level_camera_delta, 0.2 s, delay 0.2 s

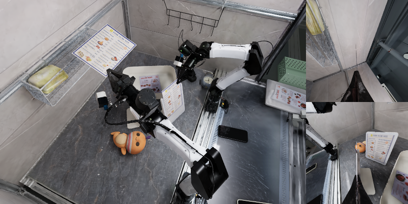R 132 716 669, -57 35 -74, -69 28 67, 1. L -157 468 484, -69 -38 62, 32 -92 -21, 0. Camera 955, 0 80 60, 100 0 0

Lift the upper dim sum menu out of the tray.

R502506498502501500527 L500500500500500500499
